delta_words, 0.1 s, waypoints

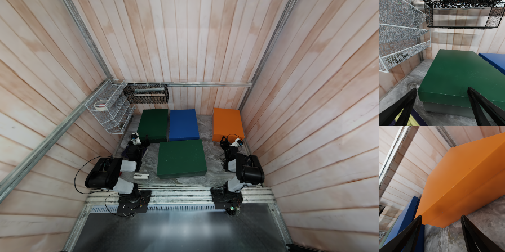R 299 767 491, 10 17 98, 64 74 -19, 73. L -382 731 495, -18 7 98, 98 -3 18, 91. Camera 874, 0 77 64, 100 0 0

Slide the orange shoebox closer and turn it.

R right 13 down 4 away 3 cw 6 tipleft 21 close 5
